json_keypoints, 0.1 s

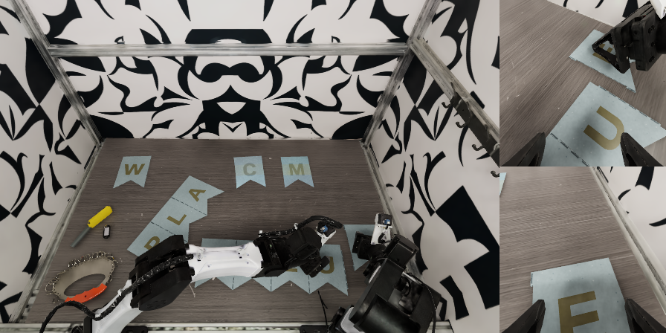R 278 -459 43, 80 -18 -57, -21 -98 2, 77. L 226 -271 77, 41 -65 -64, -84 -54 0, 76. Camera -115 -61 882, 63 -1 -78, 0 -100 1
{"right": {"points": [182.1, -437.7, 112.0, 288.3, -411.8, 42.5, 268.2, -506.9, 44.5]}, "left": {"points": [176.2, -192.2, 153.1, 185.2, -296.3, 77.1, 265.9, -245.1, 76.7]}}

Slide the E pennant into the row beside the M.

{"right": {"points": [171.9, -431.7, 82.6, 273.7, -402.8, 8.0, 251.9, -497.5, 4.9]}, "left": {"points": [229.1, -130.2, 149.3, 260.5, -228.6, 71.5, 328.8, -160.5, 72.7]}}
